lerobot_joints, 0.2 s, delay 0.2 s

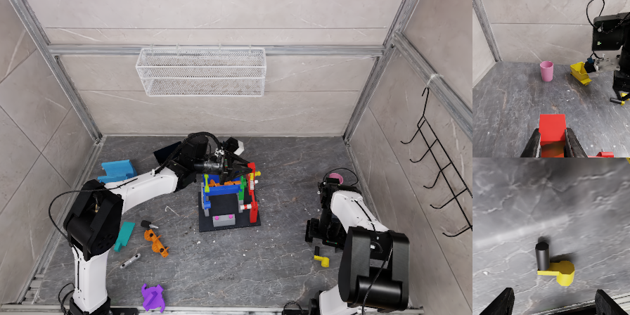R joints -8 87 52 -64 5 8, 205 -349 65, -16 -6 -99, -27 -96 11, 73. L joints -34 117 85 11 47 17, 397 -107 219, 12 -96 -24, -99 -12 -1, 22. Camera -115 -77 873, 65 1 -76, 1 -100 0
{"right_j1.pos": -8.2, "right_j2.pos": 87.1, "right_j3.pos": 52.4, "right_j4.pos": -63.7, "right_j5.pos": 5.2, "right_j6.pos": 8.3, "right_grip.pos": 78, "left_j1.pos": -33.8, "left_j2.pos": 117.5, "left_j3.pos": 85.2, "left_j4.pos": 10.8, "left_j5.pos": 47.4, "left_j6.pos": 16.5, "left_grip.pos": 23}

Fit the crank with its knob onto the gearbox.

{"right_j1.pos": -8.7, "right_j2.pos": 88.6, "right_j3.pos": 53.2, "right_j4.pos": -67.3, "right_j5.pos": 5.1, "right_j6.pos": 8.0, "right_grip.pos": 78, "left_j1.pos": -34.1, "left_j2.pos": 117.5, "left_j3.pos": 85.2, "left_j4.pos": 10.8, "left_j5.pos": 47.7, "left_j6.pos": 16.4, "left_grip.pos": 0}
